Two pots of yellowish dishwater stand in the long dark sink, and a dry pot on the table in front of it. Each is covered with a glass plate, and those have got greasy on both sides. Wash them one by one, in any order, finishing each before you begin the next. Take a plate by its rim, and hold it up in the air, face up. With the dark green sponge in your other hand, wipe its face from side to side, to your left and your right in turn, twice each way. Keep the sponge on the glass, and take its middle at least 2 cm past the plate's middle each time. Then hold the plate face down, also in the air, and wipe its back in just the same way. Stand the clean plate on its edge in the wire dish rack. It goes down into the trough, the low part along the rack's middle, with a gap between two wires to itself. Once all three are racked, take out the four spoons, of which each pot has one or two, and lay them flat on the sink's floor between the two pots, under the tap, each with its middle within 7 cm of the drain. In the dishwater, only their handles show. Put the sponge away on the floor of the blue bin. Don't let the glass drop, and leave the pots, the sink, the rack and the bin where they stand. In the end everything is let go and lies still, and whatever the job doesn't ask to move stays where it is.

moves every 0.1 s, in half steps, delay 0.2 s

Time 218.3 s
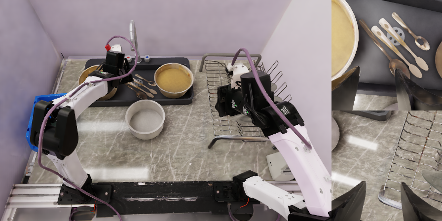C558 R553648352477563574596504527050 L454678407492562578598491518050

L472486471500504514500
L470488471498504514500
L471488473499502512500
L475488477499500510500
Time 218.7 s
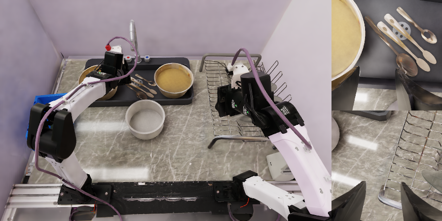C558 R553648352477563574596504527050 L453677404491562578599497514050

L477490481501500506500
L480492484
L482492486
L484492486
